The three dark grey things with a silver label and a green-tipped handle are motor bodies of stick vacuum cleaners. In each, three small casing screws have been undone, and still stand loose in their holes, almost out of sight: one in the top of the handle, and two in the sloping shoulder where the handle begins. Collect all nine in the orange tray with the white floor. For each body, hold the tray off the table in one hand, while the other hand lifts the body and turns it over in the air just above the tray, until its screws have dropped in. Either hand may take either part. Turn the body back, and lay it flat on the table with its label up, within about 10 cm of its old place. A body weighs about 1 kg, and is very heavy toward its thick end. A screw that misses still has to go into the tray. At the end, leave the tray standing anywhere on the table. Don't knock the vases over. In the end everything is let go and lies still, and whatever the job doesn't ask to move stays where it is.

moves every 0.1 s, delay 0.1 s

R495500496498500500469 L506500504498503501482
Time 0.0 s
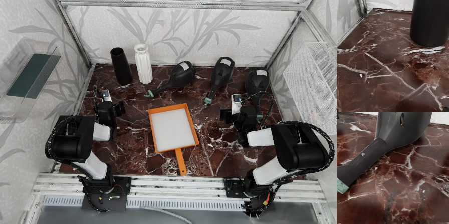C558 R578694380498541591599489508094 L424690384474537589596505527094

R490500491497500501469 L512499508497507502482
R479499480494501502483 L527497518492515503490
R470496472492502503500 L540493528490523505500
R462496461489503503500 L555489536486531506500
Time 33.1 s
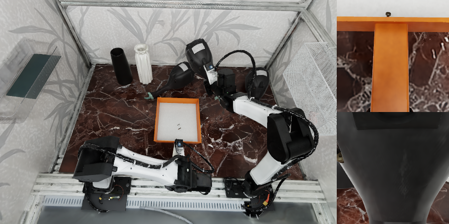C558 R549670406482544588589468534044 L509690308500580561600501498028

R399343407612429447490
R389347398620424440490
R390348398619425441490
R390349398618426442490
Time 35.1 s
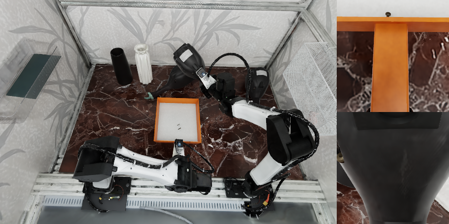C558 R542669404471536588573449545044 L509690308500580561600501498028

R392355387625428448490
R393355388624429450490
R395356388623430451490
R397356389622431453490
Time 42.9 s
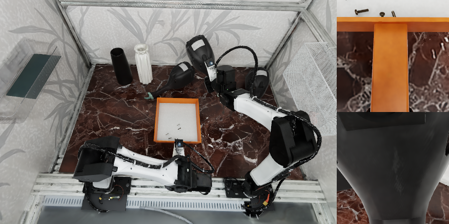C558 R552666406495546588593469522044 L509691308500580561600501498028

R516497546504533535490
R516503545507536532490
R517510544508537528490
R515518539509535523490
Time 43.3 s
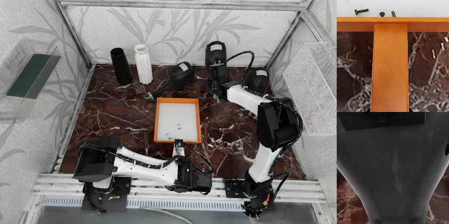C558 R564682413524562575597489478044 L509691308500580561600501498028

R513525534509533519490
R506526528511524514490
R501526524511517510490
R497517520511509506490
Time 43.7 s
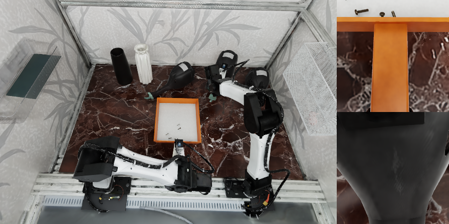C558 R569699416538568562586498450044 L509691308500580561600501498028

R495508520511503503490
R494500518510500501490
R493498516509498501490
R492503512506497501490
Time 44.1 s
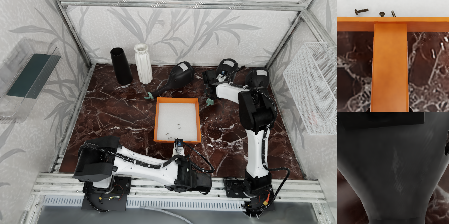C558 R569706415539571559584499446044 L509691308500580561600501498028

R493511508503496500490
R493510508503495500490
R493507509503495500490
R493506509504495500490
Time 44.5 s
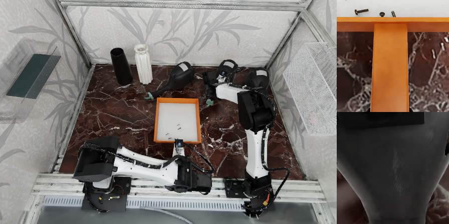C558 R570707415539571558584499445044 L509691308500580561600501498028

R492506509504495500490
R492506509504495500490
R492506509504495500490
R493505509503495500490
R495504508503496500490
R495503506502497501490
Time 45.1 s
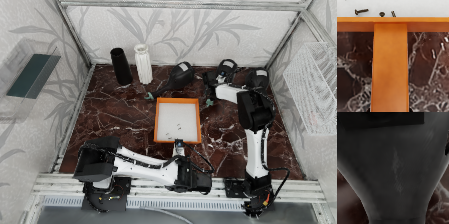C558 R569708416539570560585499447044 L509691308500580561600501498028

R496503504502498501490
R496502502
R497501501
R497500500
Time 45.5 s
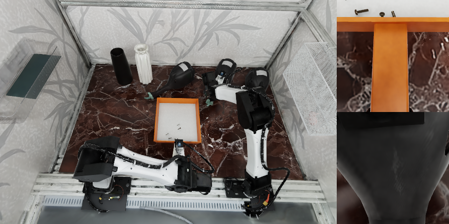C558 R569708417538569562585499448044 L509691308500580561600501498028

R497500500
R498500500
R498500500
R498500500
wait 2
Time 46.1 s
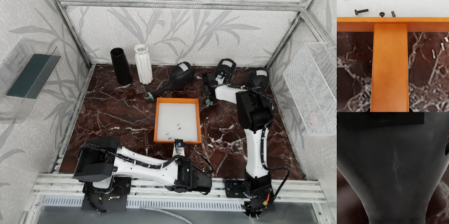C558 R569708417538569562585500448044 L509691308500580561600501498028

hold
R493495500498497504540
R487490499497495507540
R492478492493494506540
R500480474483494502510
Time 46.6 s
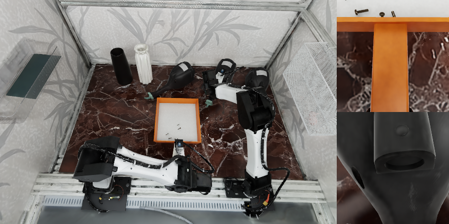C558 R567702422535563569585508448082 L509691308500580561600501498028

R521489451473491498505
R539501433466488496500
R559521417462485495500
R571539408460483495500
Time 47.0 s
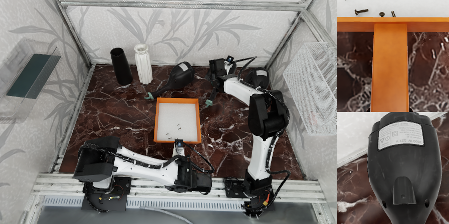C558 R572681420532561573587512452089 L509691308500580561600501498028

R570547411464481497500
R561545417469479500500
R552539425475478502500
R545532433482478503500
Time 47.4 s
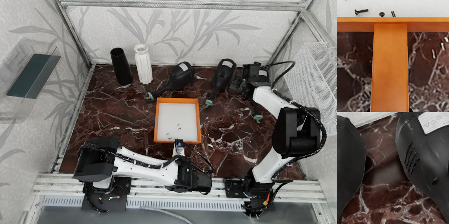C558 R600678400532567567590500456089 L509691308500580561600501498028

R533532442485479504500
R523536449486480505500
R506540459485481507500
R495543465484483509500
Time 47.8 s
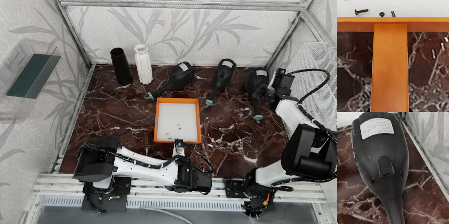C558 R622673387532562571593495463089 L509691308500580561600501498028

R483545471483485510500
R477547474482487511500
R475548475481489512500
R476549475481491512500
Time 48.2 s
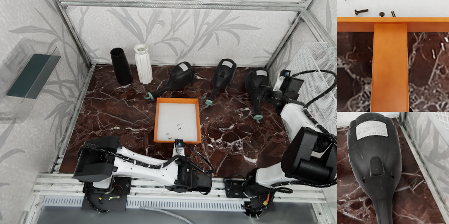C558 R623672386529561574595493468089 L509691308500580561600501498028

R477549474481492512500
R478549474481492513500
R479546475482493512500
R483539478483495511500
